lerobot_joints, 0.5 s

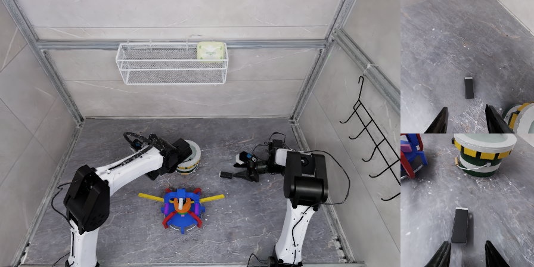R joints -8 120 71 -34 -60 -89, 393 -219 41, 18 84 -51, 98 -16 8, 41. L joints -41 116 95 -69 -46 -98, 373 144 131, 47 55 -70, 81 -57 9, 44. Camera -120 -51 885, 65 -1 -76, -2 -100 0
{"right_j1.pos": -8.1, "right_j2.pos": 120.1, "right_j3.pos": 70.6, "right_j4.pos": -34.0, "right_j5.pos": -59.6, "right_j6.pos": -88.7, "right_grip.pos": 46, "left_j1.pos": -41.3, "left_j2.pos": 116.0, "left_j3.pos": 95.2, "left_j4.pos": -69.2, "left_j5.pos": -46.4, "left_j6.pos": -98.2, "left_grip.pos": 49}

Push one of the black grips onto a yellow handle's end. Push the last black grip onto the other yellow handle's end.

{"right_j1.pos": -8.0, "right_j2.pos": 120.5, "right_j3.pos": 69.0, "right_j4.pos": -34.4, "right_j5.pos": -59.8, "right_j6.pos": -86.4, "right_grip.pos": 47, "left_j1.pos": -40.1, "left_j2.pos": 123.4, "left_j3.pos": 91.4, "left_j4.pos": -61.6, "left_j5.pos": -44.7, "left_j6.pos": -96.4, "left_grip.pos": 49}
